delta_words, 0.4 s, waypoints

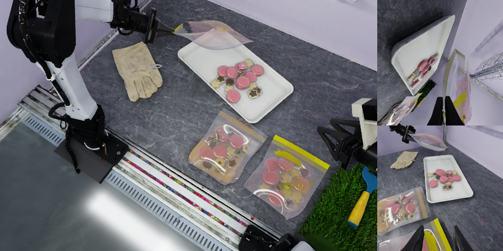R 324 496 232, -45 43 78, 87 2 49, 38. L -47 581 612, 90 42 11, 30 -79 53, 4. Camera 712, 1 90 43, 100 -1 0

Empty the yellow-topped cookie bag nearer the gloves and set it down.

R open 1 L left 45 down 3 away 55 tipaway 14 ccw 18 tipleft 8 close 4
